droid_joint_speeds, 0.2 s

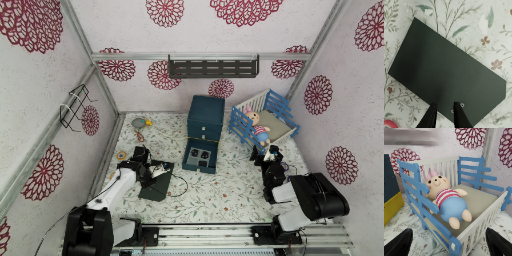R joints 6 90 9 78 15 2, 357 -311 143, 99 -15 -4, -15 -99 -1, 94. L joints -7 71 41 -44 8 60, 237 250 68, 26 -18 -95, -91 -39 -17, 21. Camera -116 62 882, 64 -1 -77, -1 -100 0

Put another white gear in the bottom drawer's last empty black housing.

[0.00, 0.00, 0.00, 0.00, 0.00, 0.00, 0.00, 0.07, 0.15, -0.04, -0.02, -0.04, 0.08, 0.77]
